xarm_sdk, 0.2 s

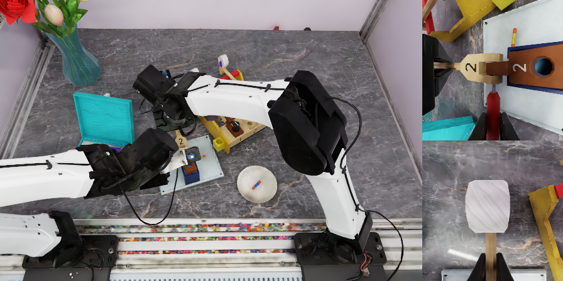R 328 87 62, 43 14 -89, 29 -96 -2, 9. L 208 112 71, 60 -18 -78, -80 -23 -56, 13. Camera -120 2 709, 51 -2 -86, -1 -100 1
right.set_servo_cartesian([327.6, 86.9, 61.6, -178.9, -26.7, 16.2])
right.set_gripper_position(87)
left.set_servo_cartesian([208.1, 112.1, 71.3, -144.7, -16.2, -84.8])
left.set_gripper_position(121)

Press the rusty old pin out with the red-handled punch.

right.set_gripper_position(0)
left.set_servo_cartesian([209.4, 107.1, 72.2, -144.2, -16.5, -84.9])
left.set_gripper_position(0)
